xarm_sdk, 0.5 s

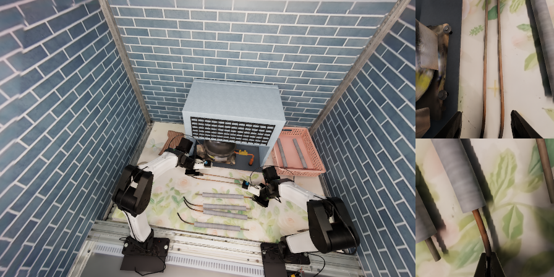R 237 -208 20, 10 31 -95, 92 -38 -3, 5. L 354 79 98, 13 -59 -79, -97 9 -23, 52. Camera -92 29 906, 64 3 -77, 4 -100 0
right.set_servo_cartesian([237.2, -208.3, 19.9, -178.0, -18.9, 66.9])
right.set_gripper_position(47)
left.set_servo_cartesian([354.2, 79.3, 97.5, -163.8, -34.2, -104.9])
left.set_gripper_position(484)

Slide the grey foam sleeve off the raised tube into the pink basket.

right.set_servo_cartesian([287.8, -201.1, 66.2, -178.5, -20.3, 64.8])
right.set_gripper_position(0)
left.set_servo_cartesian([354.4, 79.2, 97.6, -163.7, -34.2, -105.0])
left.set_gripper_position(486)
